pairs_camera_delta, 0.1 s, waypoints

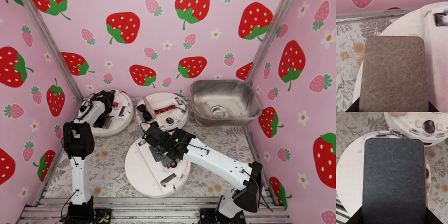R -23 160 747, -15 19 97, 89 -40 22, 66. L -432 58 1028, -57 40 72, 17 -80 58, 66. Camera 908, 1 -65 -76

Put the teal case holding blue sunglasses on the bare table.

R: position x=+27 y=-10 z=-6 rotation rx=+1.6 ry=-0.6 rz=-0.9 grip=-11 | L: position x=+0 y=-11 z=-13 rotation rx=-0.2 ry=+0.2 rz=+0.3 grip=-7
